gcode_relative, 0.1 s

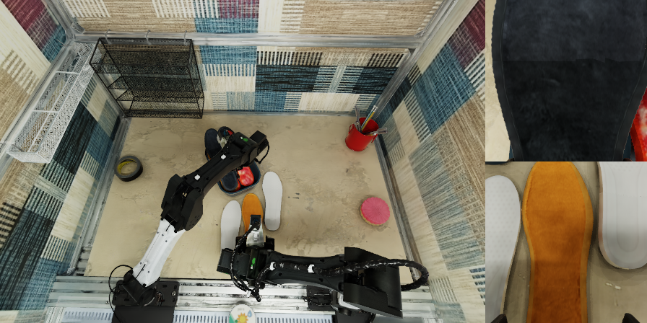R 165 -37 70, 64 -3 -77, -2 -100 2, 71. L 440 83 82, 34 46 -82, 47 -84 -28, 64. Camera -19 -8 910, 49 2 -87, 2 -100 -1

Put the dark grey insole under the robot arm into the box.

T1 G91 G1 X2.0 Y0.9 Z-4.9 A0.2 B0.0 C0.1 S72.8
T2 G91 G1 X0.0 Y0.0 Z-1.2 A0.0 B0.0 C0.0 S57.5
